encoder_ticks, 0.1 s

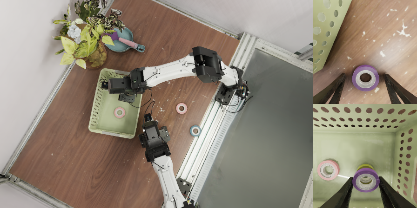R joints 34 129 104 -44 6 14, 442 -30 43, 35 11 -93, 32 -95 1, 53. L joints -45 93 46 -24 0 1, 233 80 15, 23 -23 -95, -71 -71 0, 85. Camera 213 79 942, 8 -14 -99, -89 -45 0
2432,3514,3228,1548,2121,2206,53,1541,3101,2574,1769,2052,2054,85

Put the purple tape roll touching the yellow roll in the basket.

2433,3517,3235,1544,2121,2207,70,1541,3102,2573,1770,2056,2052,44
